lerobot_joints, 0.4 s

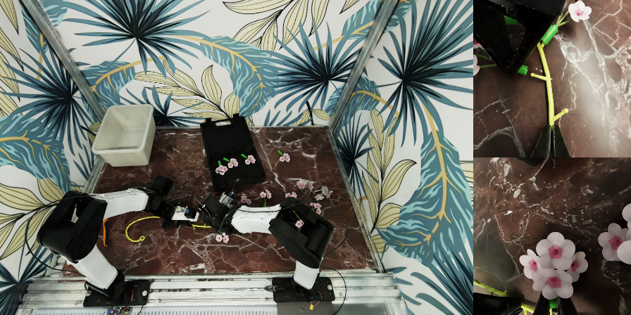R joints 54 102 51 -7 8 77, 251 13 20, 41 35 -84, -31 -81 -49, 9. L joints -22 99 46 -28 39 78, 229 96 14, -14 -63 -77, -97 23 -1, 4. Camera -99 -74 880, 60 -2 -80, -2 -100 1
{"right_j1.pos": 54.4, "right_j2.pos": 101.7, "right_j3.pos": 50.8, "right_j4.pos": -6.7, "right_j5.pos": 8.2, "right_j6.pos": 77.3, "right_grip.pos": 10, "left_j1.pos": -22.4, "left_j2.pos": 99.2, "left_j3.pos": 46.3, "left_j4.pos": -27.5, "left_j5.pos": 38.8, "left_j6.pos": 77.8, "left_grip.pos": 5}

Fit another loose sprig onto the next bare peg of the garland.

{"right_j1.pos": 54.7, "right_j2.pos": 101.9, "right_j3.pos": 50.7, "right_j4.pos": -5.4, "right_j5.pos": 8.8, "right_j6.pos": 77.1, "right_grip.pos": 2, "left_j1.pos": -22.8, "left_j2.pos": 101.2, "left_j3.pos": 45.9, "left_j4.pos": -28.1, "left_j5.pos": 38.4, "left_j6.pos": 78.0, "left_grip.pos": 0}
